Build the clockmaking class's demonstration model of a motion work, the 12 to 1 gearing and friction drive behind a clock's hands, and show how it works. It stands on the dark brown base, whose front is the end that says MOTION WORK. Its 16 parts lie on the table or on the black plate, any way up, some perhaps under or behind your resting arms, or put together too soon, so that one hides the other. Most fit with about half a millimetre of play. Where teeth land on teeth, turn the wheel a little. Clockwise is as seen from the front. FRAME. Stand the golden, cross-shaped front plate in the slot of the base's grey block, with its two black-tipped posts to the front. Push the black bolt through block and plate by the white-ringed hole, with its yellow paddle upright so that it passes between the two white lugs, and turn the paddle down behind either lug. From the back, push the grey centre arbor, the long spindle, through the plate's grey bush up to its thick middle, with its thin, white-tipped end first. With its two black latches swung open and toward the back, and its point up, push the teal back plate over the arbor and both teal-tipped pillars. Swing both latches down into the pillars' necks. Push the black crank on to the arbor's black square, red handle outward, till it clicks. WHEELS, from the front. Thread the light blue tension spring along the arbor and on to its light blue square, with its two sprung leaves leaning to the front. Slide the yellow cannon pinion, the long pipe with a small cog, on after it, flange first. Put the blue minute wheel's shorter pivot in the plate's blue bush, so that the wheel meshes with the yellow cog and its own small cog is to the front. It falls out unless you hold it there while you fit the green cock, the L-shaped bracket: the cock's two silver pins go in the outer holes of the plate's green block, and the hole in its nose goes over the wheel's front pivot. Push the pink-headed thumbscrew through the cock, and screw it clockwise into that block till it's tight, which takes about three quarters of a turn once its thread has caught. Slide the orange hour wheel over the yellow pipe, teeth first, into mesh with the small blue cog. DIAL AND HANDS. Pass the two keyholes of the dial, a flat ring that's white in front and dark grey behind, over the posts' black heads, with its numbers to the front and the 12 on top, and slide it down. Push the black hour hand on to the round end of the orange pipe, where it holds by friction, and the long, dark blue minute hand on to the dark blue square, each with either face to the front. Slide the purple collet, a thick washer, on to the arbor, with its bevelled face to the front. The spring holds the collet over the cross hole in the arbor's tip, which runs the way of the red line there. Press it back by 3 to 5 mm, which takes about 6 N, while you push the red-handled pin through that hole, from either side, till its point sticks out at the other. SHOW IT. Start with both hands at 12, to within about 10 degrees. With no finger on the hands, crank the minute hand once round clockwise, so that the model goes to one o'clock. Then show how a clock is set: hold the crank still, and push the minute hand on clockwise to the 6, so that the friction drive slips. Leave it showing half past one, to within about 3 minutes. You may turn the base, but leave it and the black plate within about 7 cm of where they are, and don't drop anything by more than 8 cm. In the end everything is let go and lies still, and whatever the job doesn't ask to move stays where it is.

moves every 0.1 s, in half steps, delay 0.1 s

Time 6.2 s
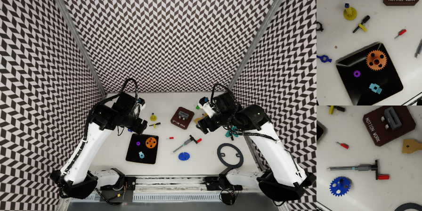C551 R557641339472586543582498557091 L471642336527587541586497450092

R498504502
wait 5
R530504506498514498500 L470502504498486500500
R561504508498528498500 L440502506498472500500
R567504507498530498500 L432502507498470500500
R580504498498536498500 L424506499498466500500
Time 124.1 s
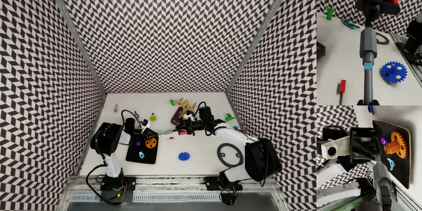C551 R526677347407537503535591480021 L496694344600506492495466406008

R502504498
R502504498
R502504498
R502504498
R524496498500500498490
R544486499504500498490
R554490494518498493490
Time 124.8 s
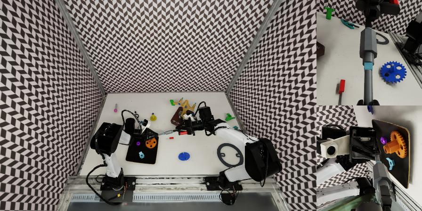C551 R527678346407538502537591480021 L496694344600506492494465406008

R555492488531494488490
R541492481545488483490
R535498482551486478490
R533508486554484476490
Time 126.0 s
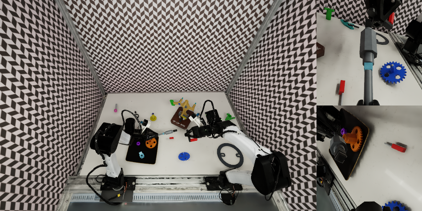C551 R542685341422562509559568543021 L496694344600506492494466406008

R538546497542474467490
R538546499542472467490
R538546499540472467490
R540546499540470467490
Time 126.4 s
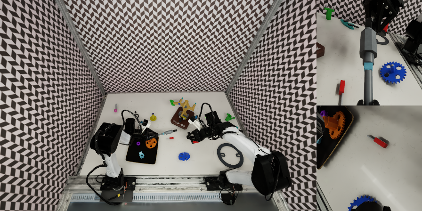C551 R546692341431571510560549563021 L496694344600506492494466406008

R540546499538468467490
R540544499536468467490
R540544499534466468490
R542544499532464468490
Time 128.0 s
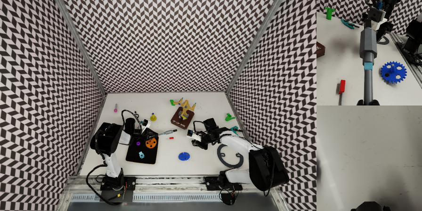C551 R558710339455589512529502596021 L496694344600506492495466406008

R510520503
R510514503
R508512501
R508512499
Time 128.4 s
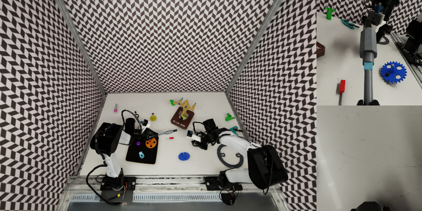C551 R558711340456589512529501596021 L496694344600506492495466406008

R510512499
R510512499
R508510497
R504504500
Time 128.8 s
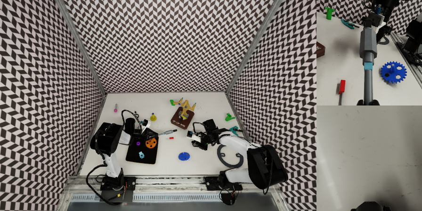C551 R558713339456589512529501596021 L496694344600506492495466406008

hold
hold
hold
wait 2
R500506502502500502490
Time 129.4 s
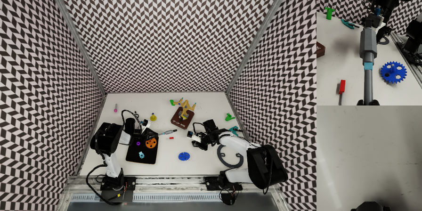C551 R559713339457589512530501595021 L496694344600506492495466406008

R500510504
R500514502
R498516500500500500490
R498512498
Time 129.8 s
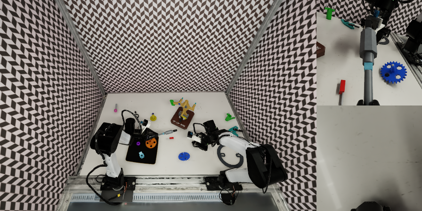C551 R559714339457589513531501595021 L496694344600506492495466406008

R498508498
R498504500
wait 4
R500502500500498500517
R500502500500500500517
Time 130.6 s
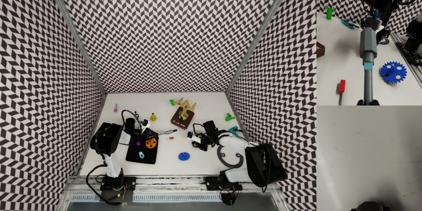C551 R559715339457589513531501595022 L496694344600506492495466406008

R500500500500500500515
hold
R500496500
R500496500
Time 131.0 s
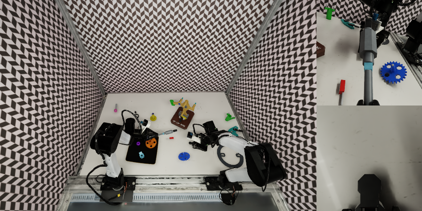C551 R559716339457589513531501595037 L496694344600506492495466406008

R500496500
R500496500
R500496500
R500496500
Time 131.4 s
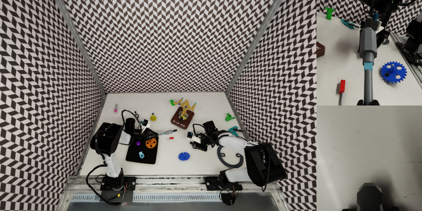C551 R559716339457589513531501595037 L496694344600506492495466406008

R500496500
R500496502
R500496504
R500496504
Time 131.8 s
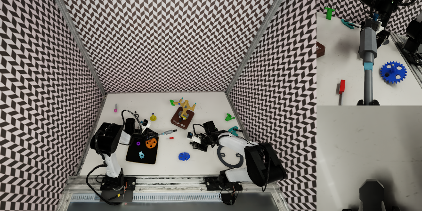C551 R559716339457589512531502595037 L496694344600506492495466406008

R498494504
R506486496498498500500 L518496525494496506492
R511478485494498498500 L537492547487492511492
R517474481492496499500 L549488567481490515492
R515480479492496499500 L543490563483490515492
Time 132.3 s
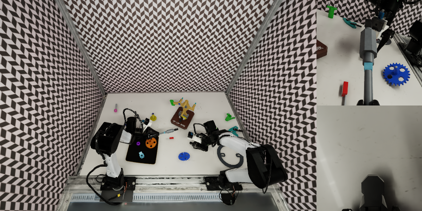C551 R560714338457590512531502595037 L499693348599508493496464407008

R513478485496498500500 L534496552479488516492
R511476491 L529502540477488516492
R510472497502498502500 L528502532477490516492
R506474504 L526498530483492513492
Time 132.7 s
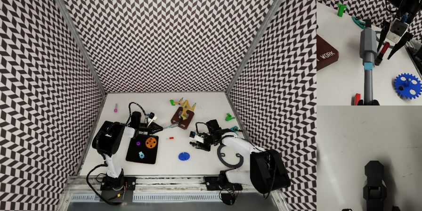C551 R563710337458590512532502595037 L505691355599515497504457410008

R504480500502498504500 L522496527485492513492
R504484500 L518496523489494511492
R502484500 L518496521489494509492
R500482502502498504500 L516492521492496507492
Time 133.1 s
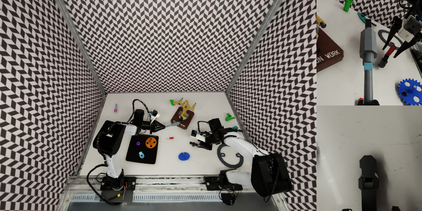C551 R564707338459590513532501595037 L508691358598520499509452413008

R498482502502498506500 L516490521492496507492
R498484502502498506500 L515490519494498506492
R496488502 L511490515496498504492
R494492500 L509492509
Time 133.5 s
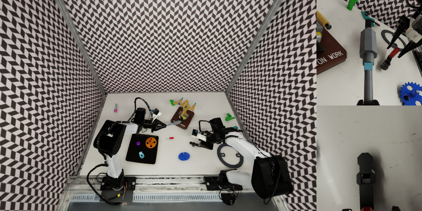C551 R565705338459590515533499595037 L509691360598522499511450414008

R494494500 L505494508
R494494500 L505494508
R494494500 L505492508
R494496500 L505492508
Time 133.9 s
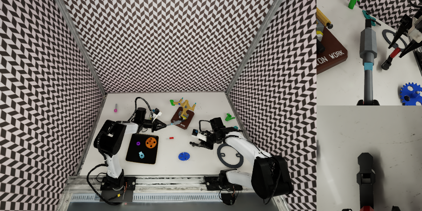C551 R565705338458589515532500595037 L509691360597523500512449415008

R496498500 L504490506
L504492504
L502496502
hold
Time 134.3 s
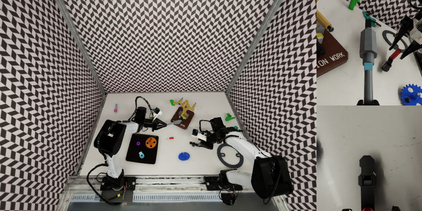C551 R564704338456589514531500595037 L510690361597523500512449415008

hold
hold
hold
R499488516510496505500 L523488512493496511492
R496474532523492510500 L548476527485492521492
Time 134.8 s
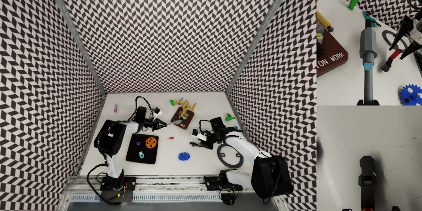C551 R564704338456589514531500595037 L510690361597524500512449415008

R495470538527492512500 L554474530484490523492
R489464549535488514500 L556476522478486532492
R486460557541484515500 L549488513469482540492
R487466547535486514500 L533500508470484536492
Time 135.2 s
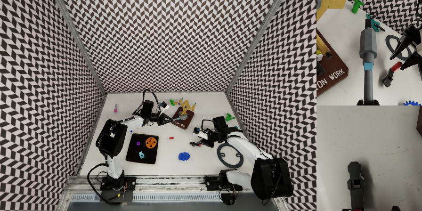C551 R564701343451584522529492595037 L521682366594533501519447417008

R488460551541486513500 L534494500473484542492
R488456555545484515500 L531494492471482548492
R490448559553482514500 L535484487474480556492
R490446557555480514500 L536472477476482558492
